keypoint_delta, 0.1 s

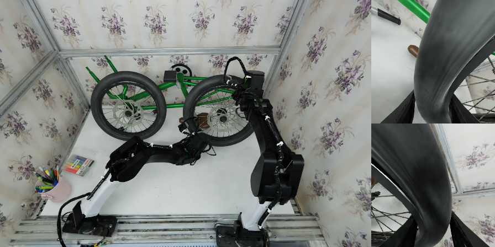R 250 491 667, 10 34 93, 46 -85 26, 56. L 50 740 603, 8 32 94, 76 -63 14, 56. Camera 840, 0 74 67, 100 0 0

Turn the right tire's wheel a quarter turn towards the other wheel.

R491494509515454515471521493 L504506508464516496529467508
